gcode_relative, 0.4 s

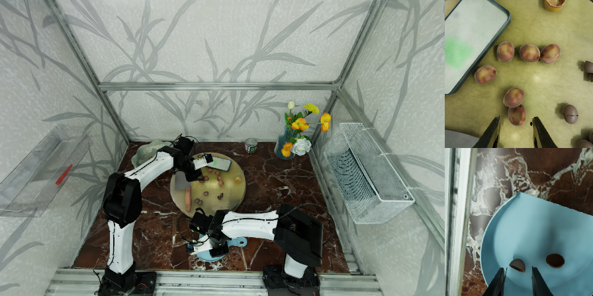R 105 -25 43, -4 12 -99, 98 22 -1, 31. L 414 41 101, 13 -46 -88, -95 -30 2, 35. Camera -112 -62 888, 67 -1 -75, -3 -100 -2

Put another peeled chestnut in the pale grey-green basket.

T1 G91 G1 X-0.2 Y0.0 Z-0.3 A0.0 B0.0 C0.0 S30.3
T2 G91 G1 X-0.1 Y-0.5 Z-11.8 A-0.1 B-0.1 C0.0 S34.3
